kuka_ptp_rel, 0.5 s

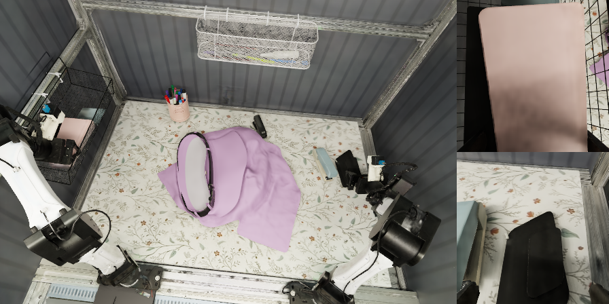R joints -35 109 51 20 -37 -25, 431 -474 75, 86 15 -50, 16 -99 -2, 93. L joints 46 91 108 -84 22 44, 275 502 308, 51 0 -86, -4 -100 -3, 78. Camera -97 4 971, 53 3 -85, 10 -100 3

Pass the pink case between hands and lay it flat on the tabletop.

R: PTP_REL {A1 0.01, A2 -0.01, A3 0.05, A4 -0.03, A5 -0.14, A6 -0.01}
R: GRIP(93.6)
L: PTP_REL {A1 0.07, A2 0.07, A3 -0.06, A4 -0.40, A5 0.15, A6 0.12}
L: GRIP(56.2)
